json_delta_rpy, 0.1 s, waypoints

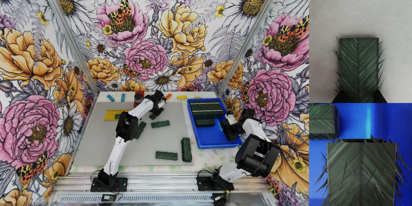R 293 -451 92, 34 0 -94, 3 -100 1, 39. L 489 22 40, 31 -16 -94, -67 -73 -9, 37. Camera -134 51 885, 65 -1 -76, -1 -100 0

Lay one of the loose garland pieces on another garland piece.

{"right": {"position": {"x": 3.2, "y": -2.6, "z": -55.2}, "rotation": {"roll": 0.8, "pitch": 1.0, "yaw": -0.7}, "grip": 0.30}, "left": {"position": {"x": -6.0, "y": -0.3, "z": 81.1}, "rotation": {"roll": 1.1, "pitch": 0.2, "yaw": 0.3}, "grip": 0.30}}
